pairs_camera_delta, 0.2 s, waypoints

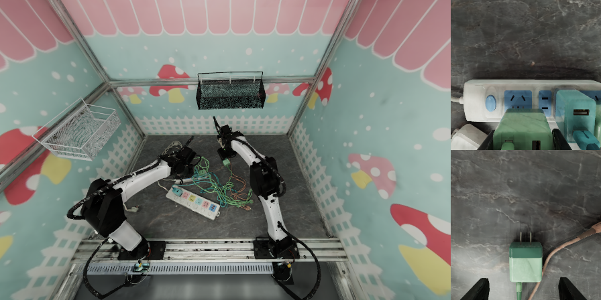R 2 36 892, -16 38 91, 87 -37 31, 58. L -221 137 803, -7 31 95, 98 -13 12, 40. Camera 795, 0 -63 -77

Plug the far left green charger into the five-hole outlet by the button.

R: position x=+5 y=+7 z=+0 rotation rx=-1.7 ry=+1.1 rz=-0.2 | L: position x=-2 y=-3 z=-2 rotation rx=+0.4 ry=-0.4 rz=-0.1 grip=-40
